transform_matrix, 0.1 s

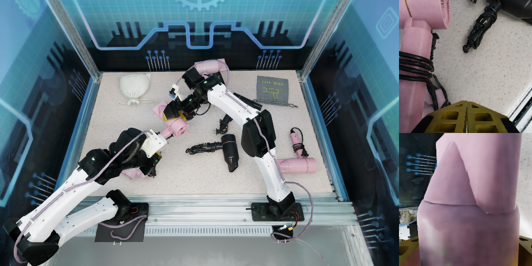R 329 117 178, -29 76 -58, 42 -44 -79, 65. L 162 152 201, 45 -44 -78, -75 -66 -6, 0. Camera -172 -1 943, 50 0 -87, 0 -100 0
right matrix: 0.863 0.415 -0.288 0.329 0.468 -0.444 0.764 0.117 0.189 -0.794 -0.578 0.178; gripper: 0.065
left matrix: 0.487 -0.747 0.452 0.162 -0.608 -0.662 -0.440 0.152 0.628 -0.061 -0.776 0.201; gripper: 0.000

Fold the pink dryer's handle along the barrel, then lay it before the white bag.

right matrix: 0.864 0.414 -0.288 0.328 0.468 -0.447 0.762 0.117 0.187 -0.793 -0.579 0.177; gripper: 0.025
left matrix: 0.489 -0.745 0.453 0.164 -0.606 -0.664 -0.438 0.150 0.627 -0.060 -0.777 0.167
